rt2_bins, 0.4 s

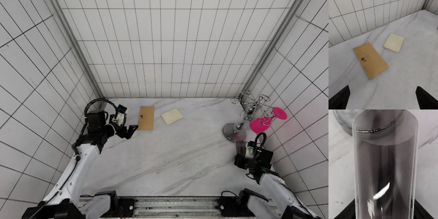R 221 -390 32, 57 -18 -81, -30 -95 0, 65. L 346 240 223, 69 -50 -52, -58 -82 2, 93. Camera -51 59 800, 65 0 -76, -1 -100 0

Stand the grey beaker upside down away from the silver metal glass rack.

0 119 132 130 132 138 129 153 128 128 128 128 128 128 1
